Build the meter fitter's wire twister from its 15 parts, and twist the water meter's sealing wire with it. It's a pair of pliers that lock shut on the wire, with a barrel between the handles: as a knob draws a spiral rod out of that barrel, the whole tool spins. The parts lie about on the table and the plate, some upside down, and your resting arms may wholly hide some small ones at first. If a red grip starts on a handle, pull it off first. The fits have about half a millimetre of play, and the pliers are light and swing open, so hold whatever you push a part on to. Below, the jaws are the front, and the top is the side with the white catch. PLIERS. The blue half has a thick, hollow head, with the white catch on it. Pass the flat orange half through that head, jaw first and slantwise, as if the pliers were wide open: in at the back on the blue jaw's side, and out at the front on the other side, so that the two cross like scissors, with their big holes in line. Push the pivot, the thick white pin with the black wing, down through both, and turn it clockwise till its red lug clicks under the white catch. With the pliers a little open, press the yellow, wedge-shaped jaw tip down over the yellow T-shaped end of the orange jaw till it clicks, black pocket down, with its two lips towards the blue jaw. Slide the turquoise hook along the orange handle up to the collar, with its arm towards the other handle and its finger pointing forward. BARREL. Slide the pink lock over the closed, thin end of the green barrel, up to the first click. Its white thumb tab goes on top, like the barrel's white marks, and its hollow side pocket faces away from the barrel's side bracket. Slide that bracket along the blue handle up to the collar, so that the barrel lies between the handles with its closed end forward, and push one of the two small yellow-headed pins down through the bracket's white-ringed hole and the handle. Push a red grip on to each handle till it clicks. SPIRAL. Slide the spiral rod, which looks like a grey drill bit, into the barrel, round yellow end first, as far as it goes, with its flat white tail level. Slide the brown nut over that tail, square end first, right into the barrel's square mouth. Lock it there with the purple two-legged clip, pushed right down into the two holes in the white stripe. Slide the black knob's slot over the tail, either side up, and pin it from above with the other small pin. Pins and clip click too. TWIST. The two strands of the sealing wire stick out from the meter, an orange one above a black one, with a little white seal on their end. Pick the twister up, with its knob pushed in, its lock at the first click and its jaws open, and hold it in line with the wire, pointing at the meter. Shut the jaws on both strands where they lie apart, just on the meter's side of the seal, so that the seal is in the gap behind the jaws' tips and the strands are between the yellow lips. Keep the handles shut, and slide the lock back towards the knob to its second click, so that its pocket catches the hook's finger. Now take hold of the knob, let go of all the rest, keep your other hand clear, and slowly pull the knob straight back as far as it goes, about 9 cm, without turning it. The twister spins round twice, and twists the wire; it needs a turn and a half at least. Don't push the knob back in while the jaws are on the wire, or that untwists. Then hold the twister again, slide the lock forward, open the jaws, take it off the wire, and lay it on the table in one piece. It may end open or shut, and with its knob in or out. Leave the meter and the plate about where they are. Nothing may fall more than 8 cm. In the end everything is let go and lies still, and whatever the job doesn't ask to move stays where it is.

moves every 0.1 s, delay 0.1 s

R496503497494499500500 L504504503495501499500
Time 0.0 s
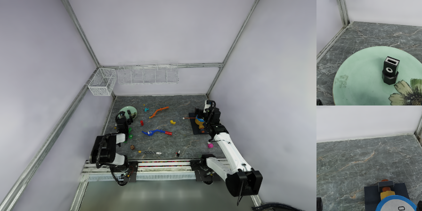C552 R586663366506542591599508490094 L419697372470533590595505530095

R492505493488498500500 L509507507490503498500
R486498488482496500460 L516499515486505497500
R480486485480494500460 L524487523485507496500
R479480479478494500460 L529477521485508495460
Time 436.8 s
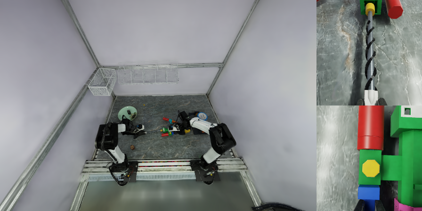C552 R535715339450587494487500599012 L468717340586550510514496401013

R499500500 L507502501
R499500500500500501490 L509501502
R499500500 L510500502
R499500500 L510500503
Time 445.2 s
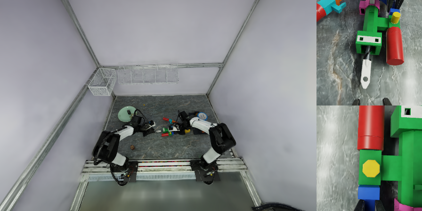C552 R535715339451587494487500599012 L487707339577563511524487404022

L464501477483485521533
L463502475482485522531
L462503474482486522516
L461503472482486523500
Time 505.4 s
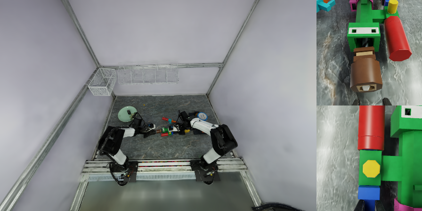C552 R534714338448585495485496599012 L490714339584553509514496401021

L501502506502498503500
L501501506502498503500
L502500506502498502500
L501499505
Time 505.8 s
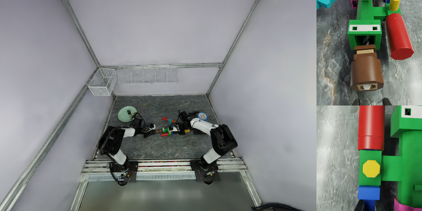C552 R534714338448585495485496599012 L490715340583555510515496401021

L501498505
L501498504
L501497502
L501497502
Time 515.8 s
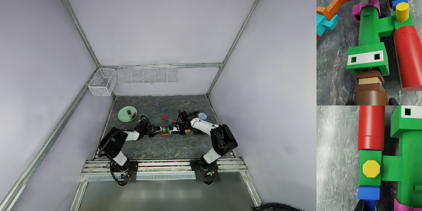C552 R534714339448585495486497599012 L500715342577558527515525404033

R497498501 L508501499
R496498501 L510500499499502497490
R496498501 L511499500499503496490
R495498501501498503490 L512499501499504497490
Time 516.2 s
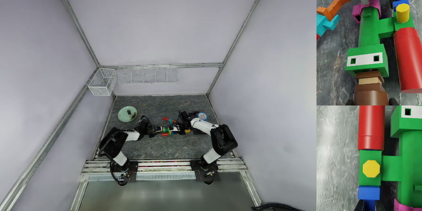C552 R535714339448585495487497599012 L501715343577558527515525404033

R494497500501498503490 L512498501499504498490
R494497500501498503490 L513496502499503498490
R493497500501498503490 L515494504499501498490
R492496500501498504490 L516495502499502497490
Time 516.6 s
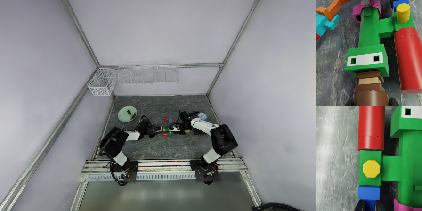C552 R535714339449586496487497599012 L501715343577558528515525404033

R491495499501497505490 L516497500499502496490
R490494499501497505490 L516496500499504496490
R489493500501497506490 L515496500500504495490
R488493500502497506490 L515492502501504496490
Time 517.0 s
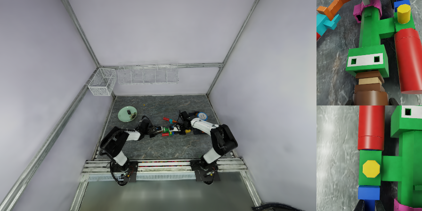C552 R536715339449586496487498599012 L502715343577558528516525404033

R488493500501496506490 L516490503502504497490
R488493500501496506490 L516490503501504497490
R490494500501497505490 L514492503501503497490
R492496501501498504490 L512495502500503498490
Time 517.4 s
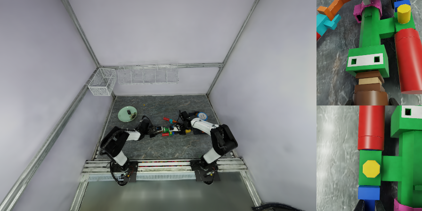C552 R536715339449586496488498599012 L502715343577558528516525404033

R494497501501498502490 L510498501499502498490
R495497501 L509498501
R495497501 L509498501
R494497501 L510498501
R494497501 L510498501
R495497501 L510498501
R494497501501498502490 L509497502
R493497501501498503490 L508497501
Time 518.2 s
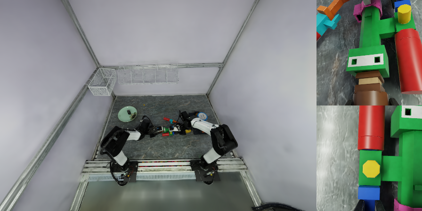C552 R536715339450587496488498599012 L503716343577558527516524404033

R493496501501498503490 L507496501
R493496501501498503490 L507496501
R493496501501498503490 L507496501
R493496501501498503490 L507496501
R493496501501498503490 L507496501
R493496501501498503490 L507496501
R493497501501498503490 L507496501
R493496501501498503490 L507496500
R493496501501498504490 L506496500
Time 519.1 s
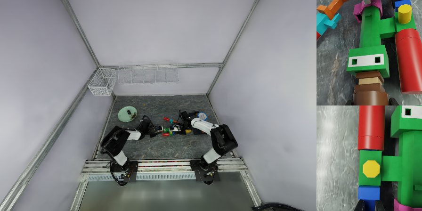C552 R536715339451587496488498599012 L503716343577558527516524404033

R493496501501498504490 L506496500
R494497501501499502490 L504496500500502498490
R496497502 L502496499500503498490
R496497502 L498497500501504497490
R496497502 L495497500501504497490
R495497502 L493498500501504497490
R497497502 L492498499500504497490
R499498502 L490500500500503498490
R502499503 L490502500
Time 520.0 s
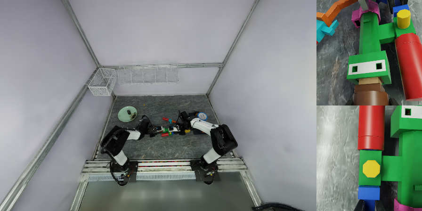C552 R534714338448585495485497599012 L503715343580555524512525404033

R504500504 L489504500
R505501503500502498490 L490505500
R505502503500502498490 L491505499
R504502502 L491506499
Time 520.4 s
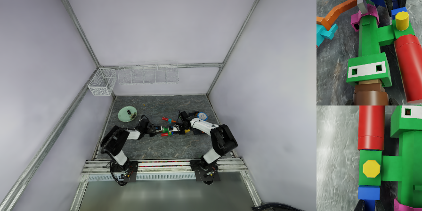C552 R534714339448585495485496599012 L502714343580554524511525404033

R504502501 L491506499
R503502501 L492506499498499501490
R504502500 L493507498497498502490
R504503499 L494507498497498502490
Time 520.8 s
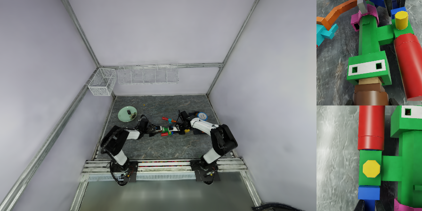C552 R533713339447585496485496599012 L502714344581553524511526404033

R504503499 L495507498497498502490
R504503499 L497507498497498502490
R504503499 L498507498498498502490
R503503499 L499506498498498502490
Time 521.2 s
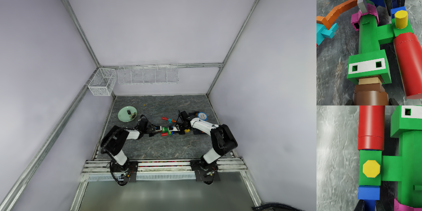C552 R534714339448585496485496599012 L501714344581553524511525404033

R503502500 L500506499498498502490
R502502500 L500505499498498502490
R502502500 L500505499
R502502500 L500505499
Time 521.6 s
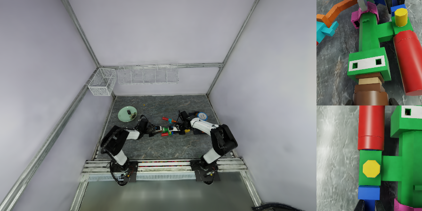C552 R534714339448585496485496599012 L501714344581554524512525404033

L501504499
L501503499
hold
R499501498
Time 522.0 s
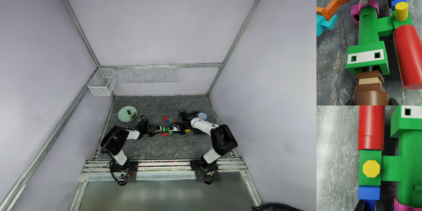C552 R535714339449586496486496599012 L500715344580555524513523404033

R499501498
hold
hold
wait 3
L501499501502500500490
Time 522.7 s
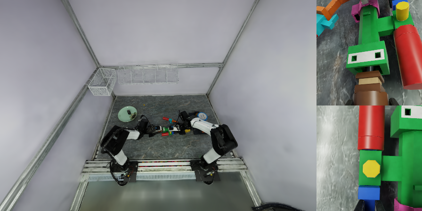C552 R535714339449586496486496599012 L500716344579556524513523404033

L501498502503500500490
L502498502504500500490
L502498501504500500490
L501498501503500500490
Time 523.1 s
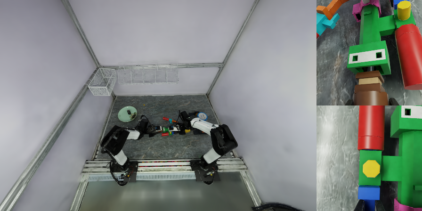C552 R535714339449586496487497599012 L501716344579556526514524404033

L501498501
L501498501
L501498501
L501498500
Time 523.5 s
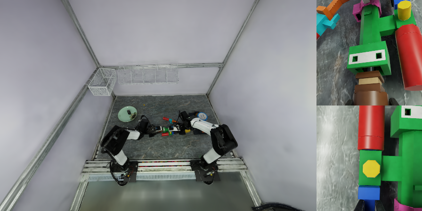C552 R535714339449586496487497599012 L501716344579556526514525404033

L501498500
L501498500
L500498500
L500498500
